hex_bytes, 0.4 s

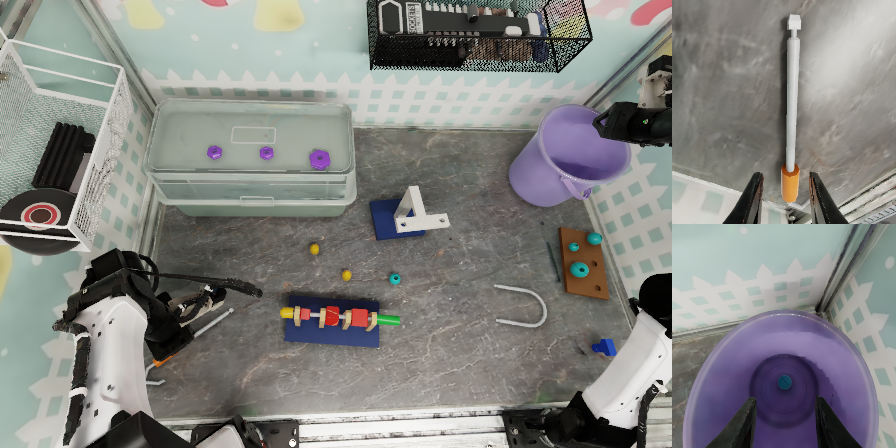R 606 508 469, 12 74 66, 98 -1 -18, 41. L -260 696 63, 1 100 -8, 62 -7 -78, 29. Camera 750, 6 91 40, 100 -7 0

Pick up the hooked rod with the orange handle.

8008008008008008008E780380E8B58017E47ECB32
